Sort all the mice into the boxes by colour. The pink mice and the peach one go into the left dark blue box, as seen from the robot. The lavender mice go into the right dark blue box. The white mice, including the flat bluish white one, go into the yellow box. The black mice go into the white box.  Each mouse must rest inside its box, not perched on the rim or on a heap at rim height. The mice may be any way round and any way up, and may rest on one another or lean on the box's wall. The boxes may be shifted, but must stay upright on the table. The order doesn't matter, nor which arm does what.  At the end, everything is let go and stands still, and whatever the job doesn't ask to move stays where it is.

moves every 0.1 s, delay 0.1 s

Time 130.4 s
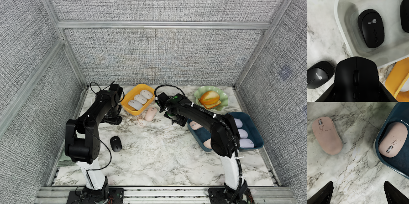C551 R539695380524589539584502445079 L443698378481597518517485597059

R454514527508485502500 L477505536504490499490
R454514528509485501500 L477506536504489499490
R454513528509485501500 L477508535503489499490
R454512529510486500500 L476510533502489498490
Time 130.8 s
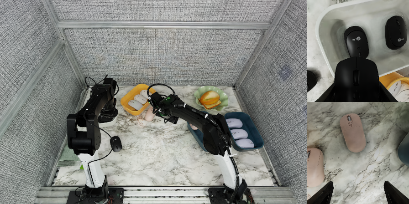C551 R527697386516587546590507457079 L435697389480596521507479598059

R454512529511486500500 L476511532502489498490
R457512528511487499500 L478513529502490498490
R462512525510488499500 L481514525501491498490
R467510523509490499500 L485515520501492498490
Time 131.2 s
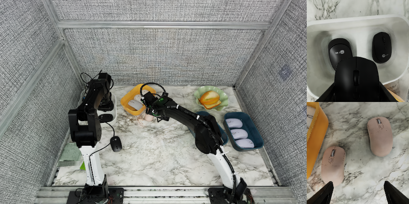C551 R514699393508584554594511468079 L427698400478595523495475597059

R477509517507493499500 L491514513500495499490
R479508515507494499500 L492514511500496499490
R481509513507494498500 L493513511500496499490
R479510514507494499500 L492513513500496499490
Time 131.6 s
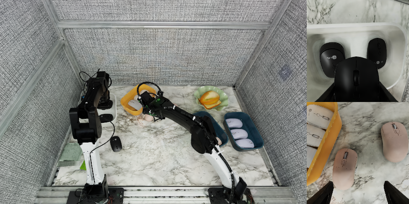C551 R509699397504582558596513475079 L424699404478595523490474596059

R480511513506495499500 L491514511500496499490
R481511512506495499500 L492514509500497499490
R483510512506496499500 L493514508499497499490
R483510511506496499500 L493513510500497499490
